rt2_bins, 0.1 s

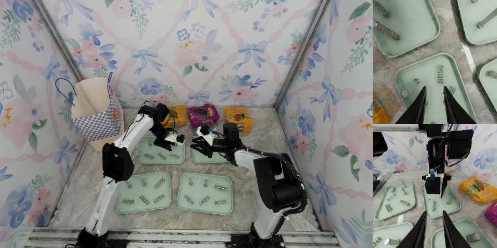R 385 -80 157, 30 92 -25, 95 -31 -3, 30. L 429 34 72, -13 -37 -92, -92 39 -3, 32. Camera -103 -56 878, 64 1 -76, -3 -100 -3

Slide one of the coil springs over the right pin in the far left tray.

0 128 128 128 128 128 128 170 128 128 129 128 127 129 166
